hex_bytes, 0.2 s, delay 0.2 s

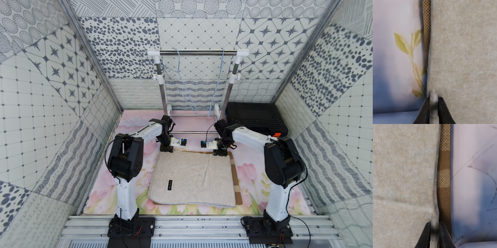R 173 767 398, -24 97 2, 7 0 100, 9. L -92 769 420, 23 97 -4, -6 -2 -100, 9. Camera 799, 0 78 63, 100 0 0

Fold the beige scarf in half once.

800800801800800800FFF8027FF80680B7FB7FAFFF
